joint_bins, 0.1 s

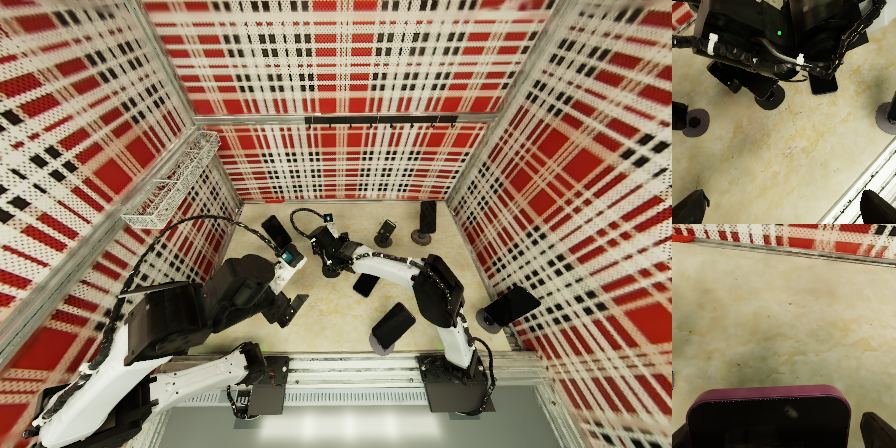R joints 53 123 95 -17 35 28, 415 80 141, 81 11 -58, 15 -99 2, 93. L joints -57 51 81 -78 -14 -5, 144 163 334, 55 -41 -73, -69 -71 -12, 93. Camera -53 54 799, 63 0 -77, 0 -100 0

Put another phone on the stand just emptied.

128 128 128 128 128 128 254 128 128 128 128 128 128 255
